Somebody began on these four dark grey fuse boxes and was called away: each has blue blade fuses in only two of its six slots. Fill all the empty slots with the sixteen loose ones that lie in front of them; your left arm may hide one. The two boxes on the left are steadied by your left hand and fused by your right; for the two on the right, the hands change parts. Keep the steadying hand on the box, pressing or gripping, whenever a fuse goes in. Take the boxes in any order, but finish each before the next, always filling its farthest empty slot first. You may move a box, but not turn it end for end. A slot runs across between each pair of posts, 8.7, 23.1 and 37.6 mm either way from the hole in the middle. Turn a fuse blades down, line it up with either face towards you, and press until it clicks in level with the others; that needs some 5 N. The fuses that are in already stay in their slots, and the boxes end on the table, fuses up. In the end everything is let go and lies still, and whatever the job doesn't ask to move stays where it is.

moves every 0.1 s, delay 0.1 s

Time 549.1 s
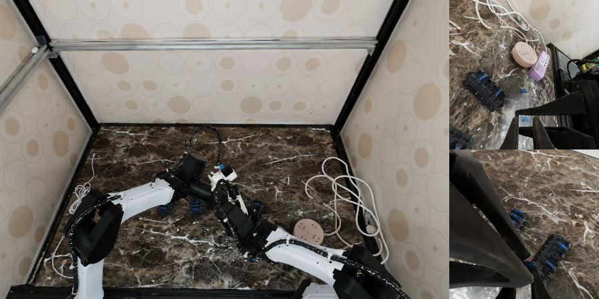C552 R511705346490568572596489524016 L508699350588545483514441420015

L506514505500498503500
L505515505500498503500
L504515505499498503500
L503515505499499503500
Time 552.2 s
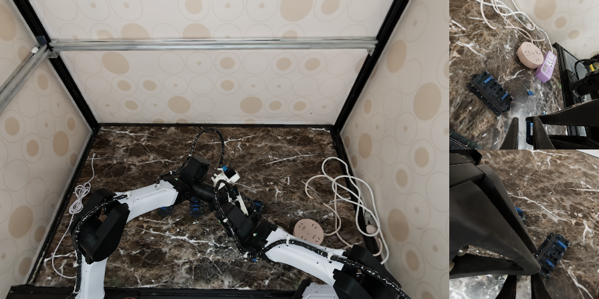C552 R511705345491569572596488524016 L510703351588546486516444419015

R498497502 L499500497
R498498502 L499500497
R498497502 L499500497
R498497502 L499500497
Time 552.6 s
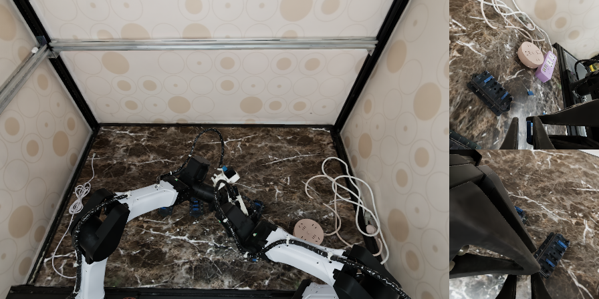C552 R511705345490569572596488524016 L510703351588546486517444419015

R498497502 L499500497
R499497502 L499500497
R499497503 L499500497
R499498503 L499500497
R499498502 L499500497
R499498502 L499500497
R499498502 L499500497499501501495
R499498502 L499500497499501500495
R499498502 L500500497499501500493
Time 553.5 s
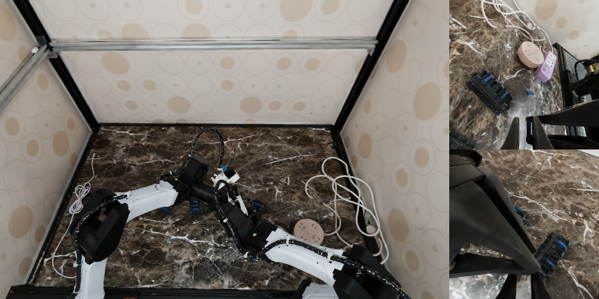C552 R511705345490569572596488525016 L509703351588546486517443419012

R499499502 L500501498499501500494
R500499501 L500501498499501500495
L500502499
L500502499
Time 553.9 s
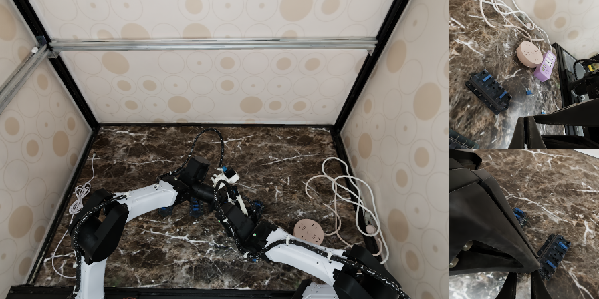C552 R511705346490569572596489525016 L509703351588546486517443419004

hold
L500502499500500500504
hold
L500502499
L500502499
hold
hold
L500502499
L500502499
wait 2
L500502499
hold
L500502499
R500499501501500500540
R500499501501500500540 L500502499
R500500500500500500540
R498500498500499500521 L502498498
